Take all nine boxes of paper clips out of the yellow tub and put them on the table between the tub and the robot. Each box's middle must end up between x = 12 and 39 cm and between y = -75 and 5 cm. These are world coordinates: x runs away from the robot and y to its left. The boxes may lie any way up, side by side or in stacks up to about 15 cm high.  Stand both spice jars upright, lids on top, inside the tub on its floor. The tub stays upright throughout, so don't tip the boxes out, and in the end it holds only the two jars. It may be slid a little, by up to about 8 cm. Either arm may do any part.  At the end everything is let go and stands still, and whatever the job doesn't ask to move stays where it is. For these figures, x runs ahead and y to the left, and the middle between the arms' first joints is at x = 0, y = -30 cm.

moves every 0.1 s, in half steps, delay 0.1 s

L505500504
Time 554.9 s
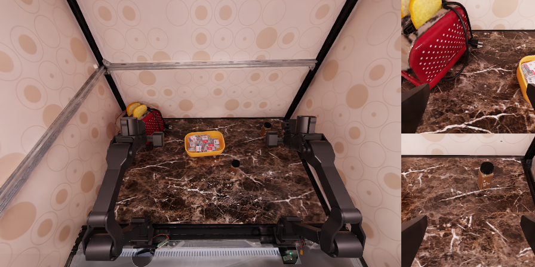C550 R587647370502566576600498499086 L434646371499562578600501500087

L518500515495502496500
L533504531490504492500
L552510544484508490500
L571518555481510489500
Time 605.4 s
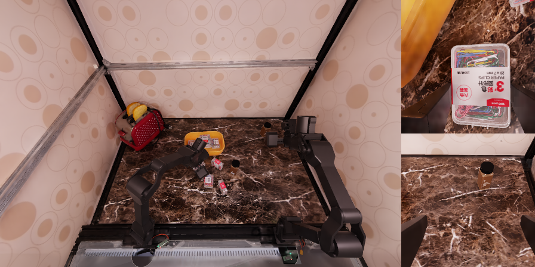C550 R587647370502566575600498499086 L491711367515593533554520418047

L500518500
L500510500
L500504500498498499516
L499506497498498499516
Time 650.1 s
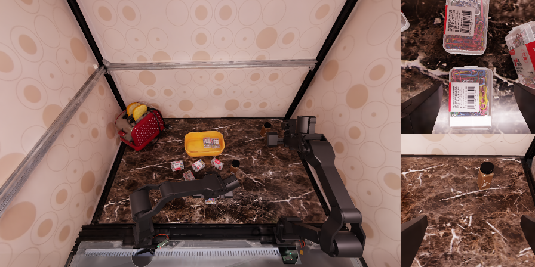C550 R587647370502566575600498499086 L511704330501594535600500499064

L536474596505498498500
L532470613506498496500
L520470626508496496500
L511472634507496498500
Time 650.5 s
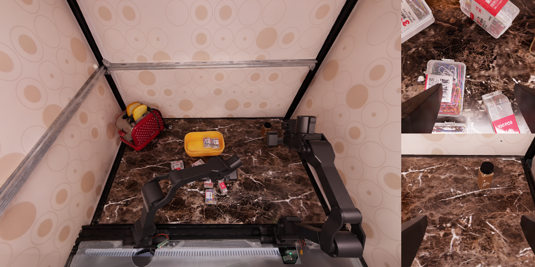C550 R587647370502566575600498499086 L517699352502592539600497501064

L502474637509496499500
L489476638509496499500
L475480634509496499500
L466484624510496502500
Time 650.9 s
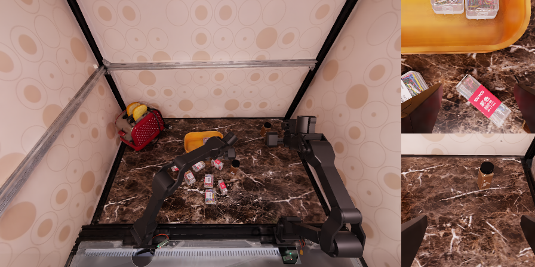C550 R587647370502566575600498499086 L515695380501590544600497504064

L459486613510496502500
L459490596508496501500
L462492578506496502500
L469492557
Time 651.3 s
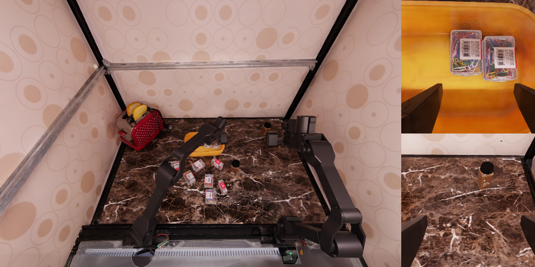C550 R587647370502566575600498499086 L507693400499587549600497507064

L482496532502500501500
L493498512
hold
hold
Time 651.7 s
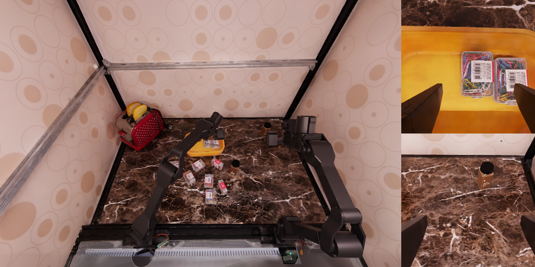C550 R587647370502566575600498499086 L505694404499587549600498507064

hold
hold
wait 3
L499510508500500500460
L500520513500500500460
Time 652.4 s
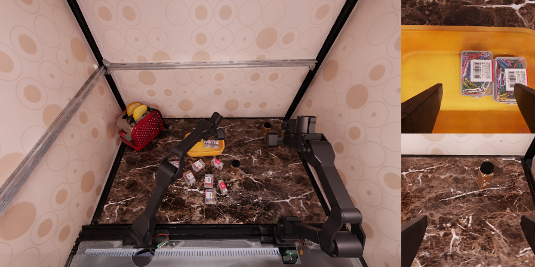C550 R587647370502566575600498499086 L505694404499587549600497506048

L496528516500502500464
L497530514497502501485
L497528514497502501505
L496526516
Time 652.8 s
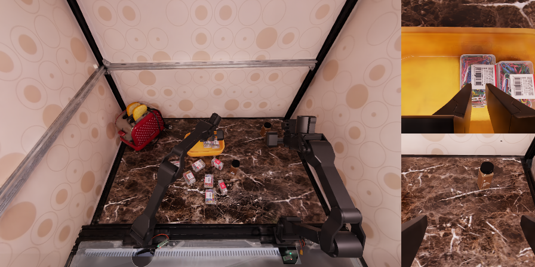C550 R587647370502566575600498499086 L505699407500587549600497505013

L496526516498502499500
L498520510
L502522507
L502526507
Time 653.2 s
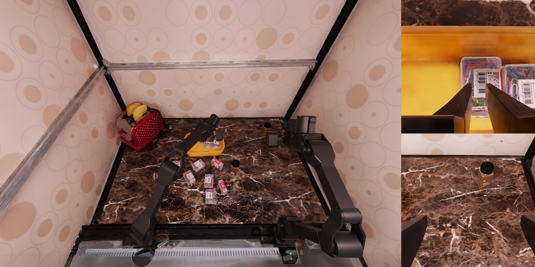C550 R587647370502566575600498499086 L505703409501588548600497504012

L502530507
L501522504
L502516501
L500518500
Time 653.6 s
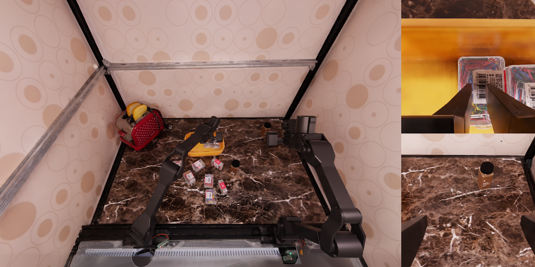C550 R587647370502566575600498499086 L505708410501588548600497504012

L494514498
L491508497
L484506496
L482506496
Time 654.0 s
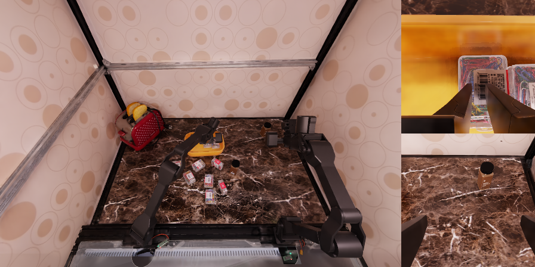C550 R587647370502566575600498499086 L504709409501587548600496504012

L482506496
L486506497
L488504498
L494500498
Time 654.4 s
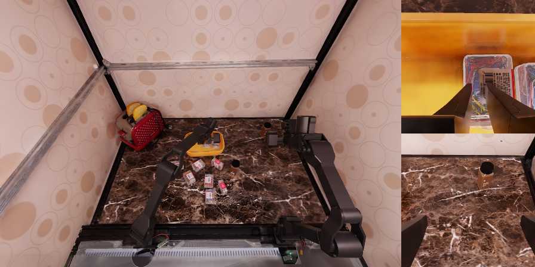C550 R587647370502566575600498499086 L501709409501588548600496504012

L494492498
L503488497497500501540
L510484497499500502540
L511488498497500503535
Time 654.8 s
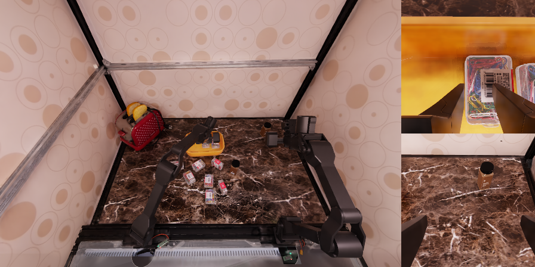C550 R587647370502566575600498499086 L501706409501588548600497504047

L512492496497500503513
L507496498
hold
hold
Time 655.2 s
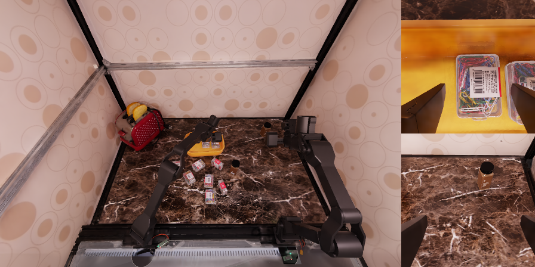C550 R587647370502566575600498499086 L503705408500589546600498504059

hold
hold
L502512501498500499500
L504524501497500497500
L504532501496500494500
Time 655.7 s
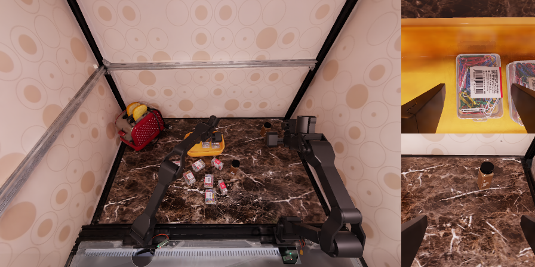C550 R587647370502566575600498499086 L503706408500589546600498504059

L503528503
L502526501
L500518500
L500512500
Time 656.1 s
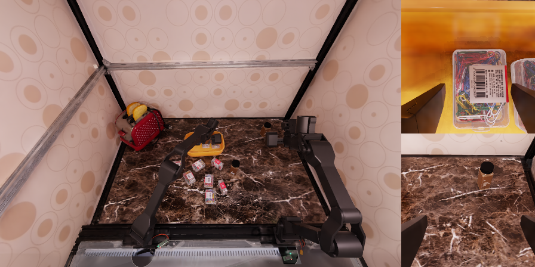C550 R587647370502566575600498499086 L504712409502589545600496504059

L500508500499500502474
L500504500499500502474
L500502500500500500485
L499504497498500499488
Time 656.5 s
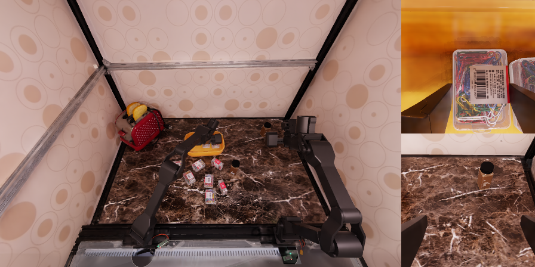C550 R587647370502566575600498499086 L504712409502589545600496504046

L499506497497500501488
L498502499500500500488
L501490498
L499480497
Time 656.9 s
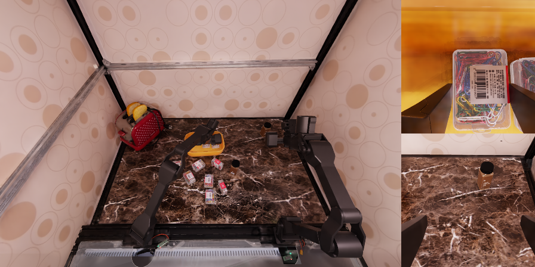C550 R587647370502566575600498499086 L504712409502589545600496504046

L501470498
L501468498504500501490
L501466498
L501466498504500499490
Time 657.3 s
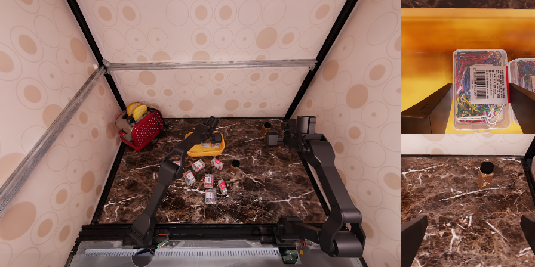C550 R587647370502566575600498499086 L504707408501589545600497504046

L503464499
L499464496504498499490
L499464496506498500490
L502466494
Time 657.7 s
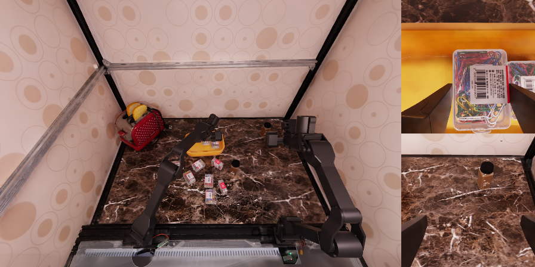C550 R587647370502566575600498499086 L504701408500588548600497505046

L504466495
L502462494504500499490
L502462494507500498490
L499480497
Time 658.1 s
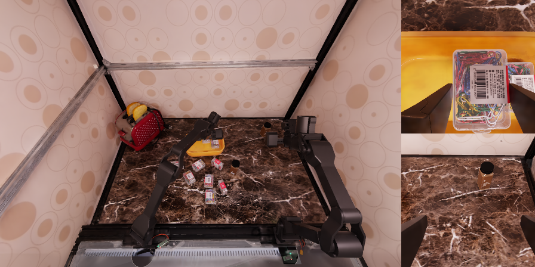C550 R587647370502566575600498499086 L504695406500587550600497504046

L502490501
L502496501
L502494501
L500496500
hold
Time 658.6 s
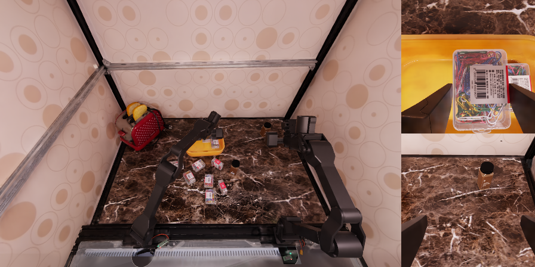C550 R587647370502566575600498499086 L504694406501587550600497504046

L500496500
L502496501
hold
hold
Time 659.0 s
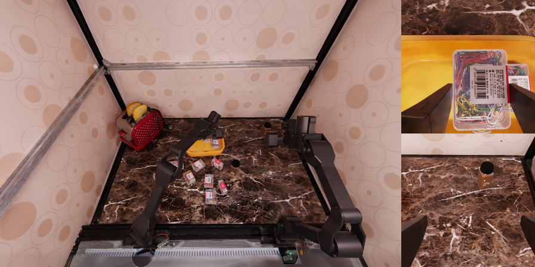C550 R587647370502566575600498499086 L504693407501586551600496504046

hold
hold
L498500499
L493498495
L488496487497500501490
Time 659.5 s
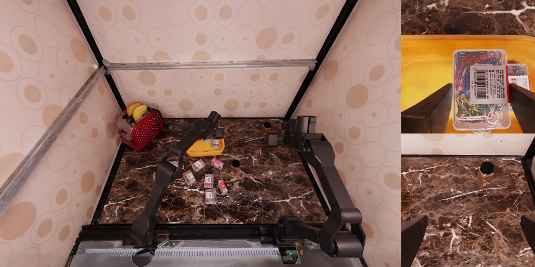C550 R587647370502566575600498499086 L504694406501586550600496504046

L483492481
L476492472498496499490
L470494466
L466494458497496501490
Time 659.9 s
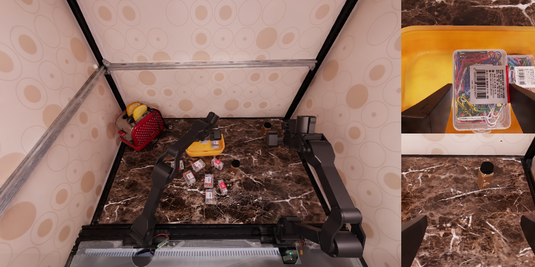C550 R587647370502566575600498499086 L499692401500587549600497506046

L460494452497496501490
L456498446497494501490
L451502440497494501490
L448506432496496501490
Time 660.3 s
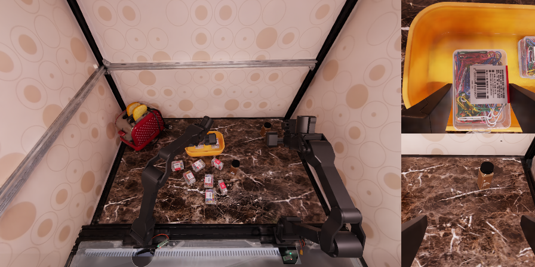C550 R587647370502566575600498499086 L491691390497588548600498509046

L445510427497496501490
L442516424497494501490
L443522422497494501490
L443524422497494501490
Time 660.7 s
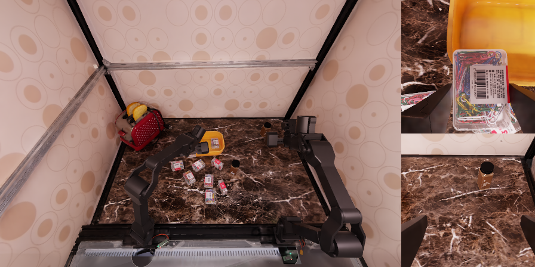C550 R587647370502566575600498499086 L479693375495589546599499513046

L442530420497494501490
L445534423497494501490
L447534428
L453534434497496501490
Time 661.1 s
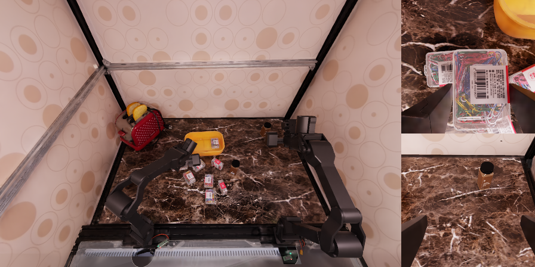C550 R587647370502566575600498499086 L468699360493589545599500516046

L458534438
L464530447497496501490
L471524458
L479518471
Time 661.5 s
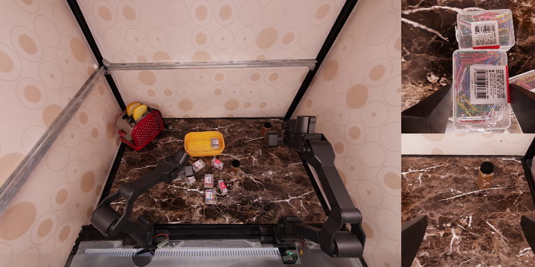C550 R587647370502566575600498499086 L461704349491590543598501519046

L488510485
L496504494
hold
hold
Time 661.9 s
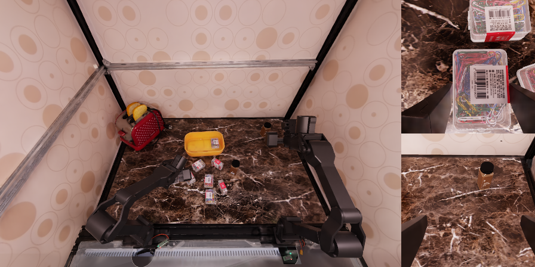C550 R587647370502566575600498499086 L459706347491590543598501519046

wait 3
L500512500
L500524500
L501528498
L502520501
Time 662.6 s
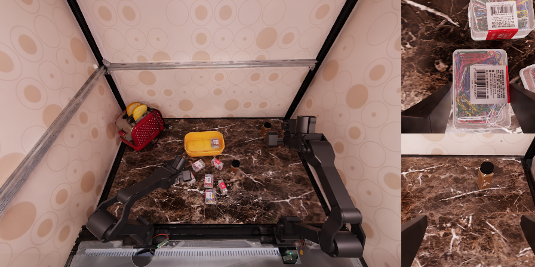C550 R587647370502566575600498499086 L459708347491590544598501519046

L500520500
L500520500
L500516500
L502508501
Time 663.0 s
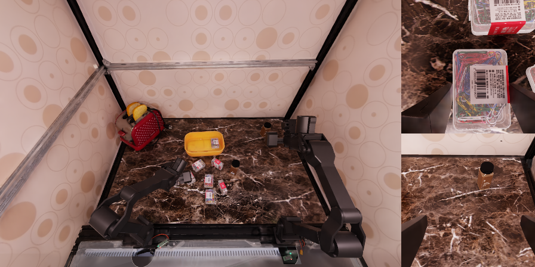C550 R587647370502566575600498499086 L459712347491589544598500519046

L500506500
L498506499498500499518
L497504497497498501518
L499502496497500501514
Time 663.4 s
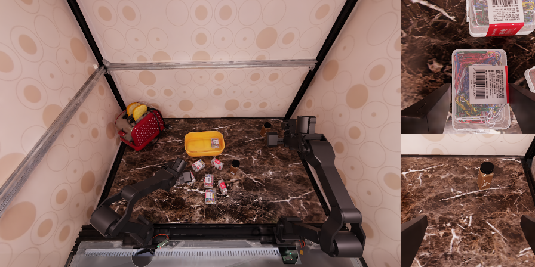C550 R587647370502566575600498499086 L459712347492589544598500519057

L501498498
L499488497
L499478497
L500482500
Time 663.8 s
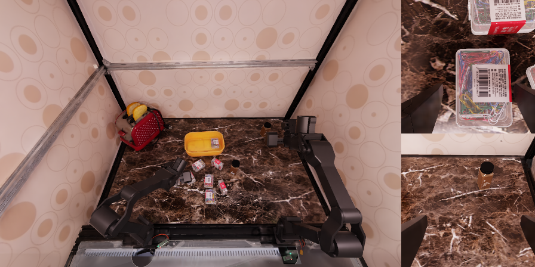C550 R587647370502566575600498499086 L459710347491590543598501519063

L500482500
L500476500
L500472500
L500486500
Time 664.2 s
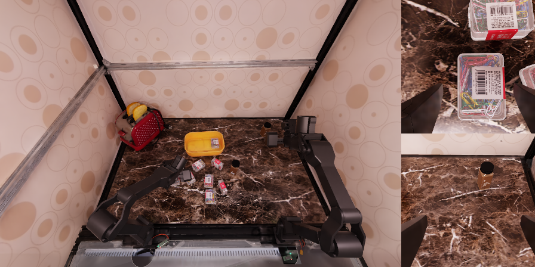C550 R587647370502566575600498499086 L459706347491590543598501519063

hold
hold
hold
L498488510503500499500
L493460531508504496500
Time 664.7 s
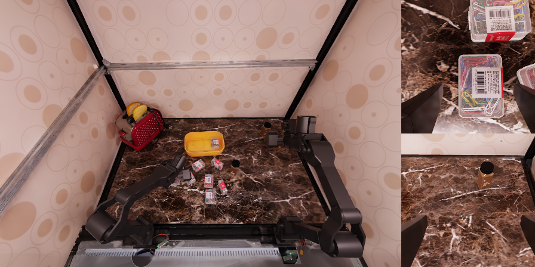C550 R587647370502566575600498499086 L459705347491590543598501519063

L484414562515508493500
L465374581524512492500
L444340586534516495500
L424322575539516503500
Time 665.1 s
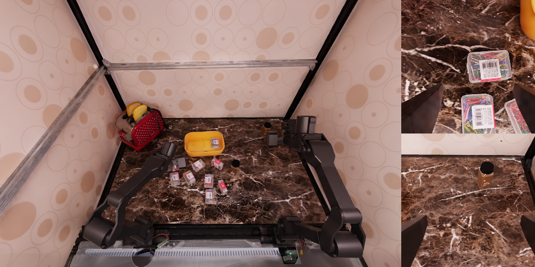C550 R587647370502566575600498499086 L452683362500582557599493511063

L415318552541516510500
L417332530539512516500
L430366511532508518500
L460416500519506511500
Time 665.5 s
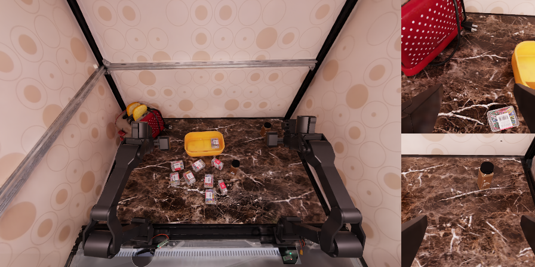C550 R587647370502566575600498499086 L436650371499565576600500501063

L484466498507502505500
L498494499
hold
hold
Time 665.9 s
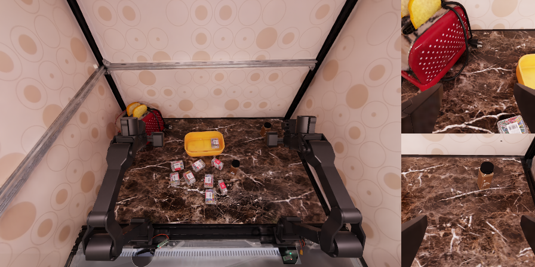C550 R587647370502566575600498499086 L434646371499563578600502500063

hold
R497500503
R488504515496500501500
R476506532492500504500
R463512548489500502500
R449520558484500503500
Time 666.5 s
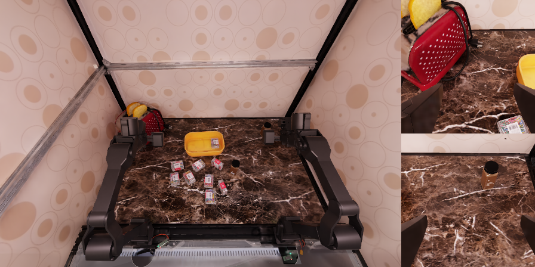C550 R583649375501569572600499500086 L434646371499563578600502500063

R434530566482500502500
R419540571481500500500
R403552574482500498500
R392562570481500495500
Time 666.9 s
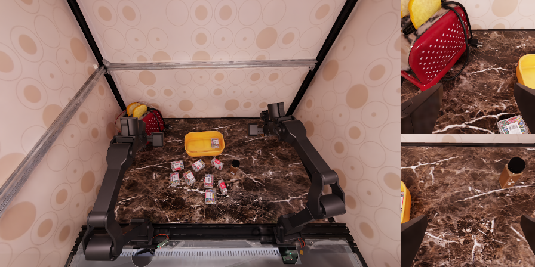C550 R567657389501578562600498500086 L434646371499563578600502500063

R383574560481500493500
R378580550484498492500
R378588537484498490500
R380586525489498490500
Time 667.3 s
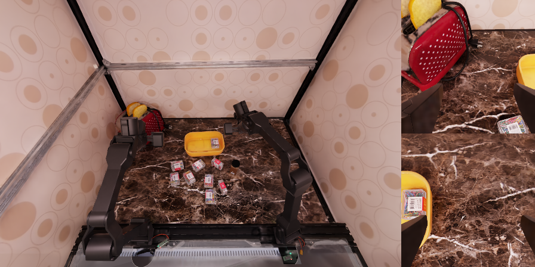C550 R543674399506585552600492502086 L434646371499562578600502500063

R390584511491500488500
R403578503493500489500
R418564496496500492500
R443552494498500493500
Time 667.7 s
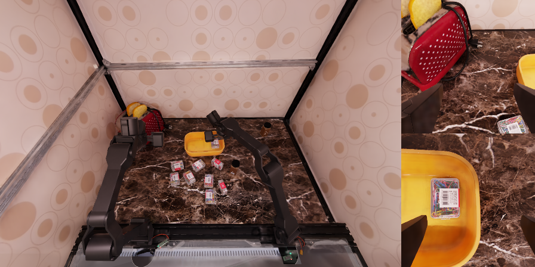C550 R523690399512587548599484503086 L434646371499562578600502500063

R467530497
R485510499
hold
hold
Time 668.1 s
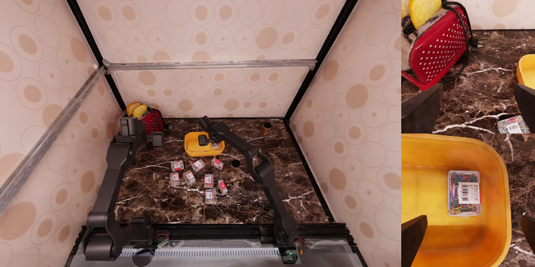C550 R519694399514587548598482503086 L434646371499562578600502500063

hold
hold
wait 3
R500512506496498501473
R502522511496498501473
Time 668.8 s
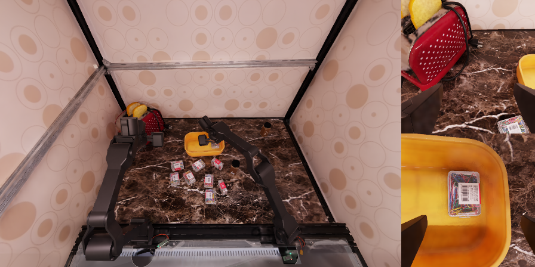C550 R519695399514587548598483503073 L434646371499562578600502500063

R502526513495498502486
R499528515495498502507
R498526516495498502500
R498518510
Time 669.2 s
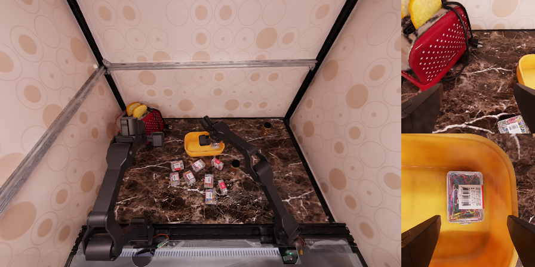C550 R519700402512589544599484505058 L434646371499562578600502500063

R497520508496498501500
R497522508
R497528509496500501500
R499526508
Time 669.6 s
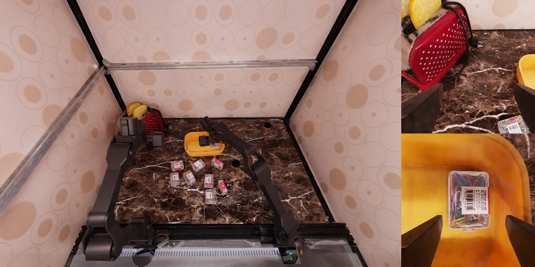C550 R519705404512590542599485506058 L434646371499562578600502500063

R500524506496500499500
R499528504
R499520504
R499520502
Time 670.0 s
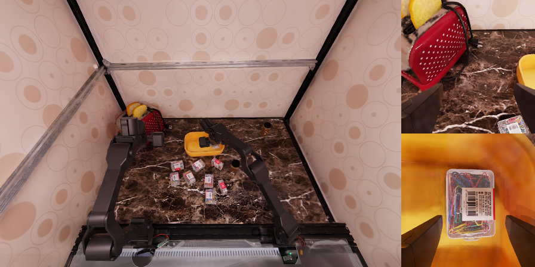C550 R519710404512591541599484505058 L434646371499562578600502500063

R499520502
R500516500
R498510499
R498506499497500501475
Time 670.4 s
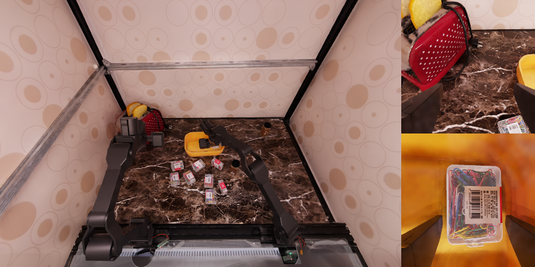C550 R519713404512591541599484505058 L434646371499562578600502500063

R498504499497500501475
R498500499500500500485
R500500500500500500486
R500502500500500500486
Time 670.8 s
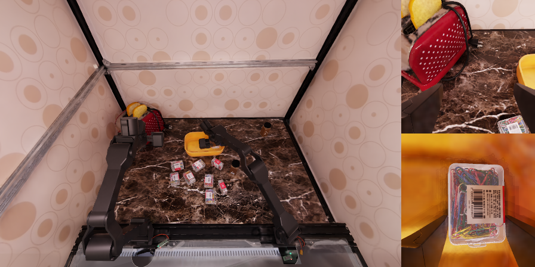C550 R519713405512591540599484506047 L434646371499563578600502500063

R498500499500500500486
R499488497
R501476498
R501468496502498501490
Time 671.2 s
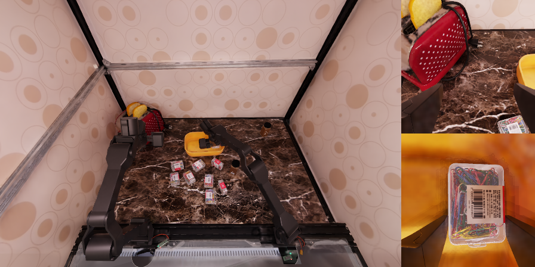C550 R519712404512591540599484506047 L434646371499563578600502500063

R500466494
R500468494504500499490
R499468496
R501482496
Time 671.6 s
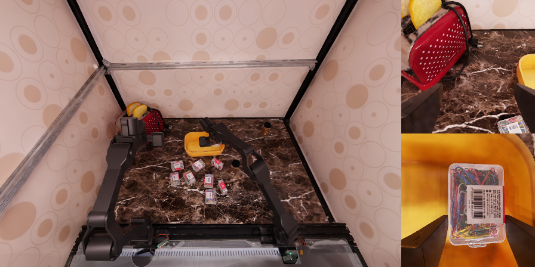C550 R519705403512590542599484506047 L434646371499563578600502500063

R501482492502500501490
R500480487504498501490
R501476485
R502472484
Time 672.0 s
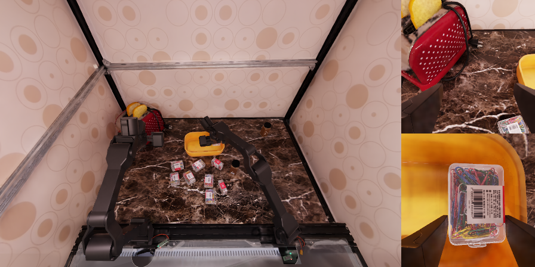C550 R519701402511589543599485506047 L434646371499562578600502500063

R501474485504500499490
R501472485
R500476483
R501476485502500501490
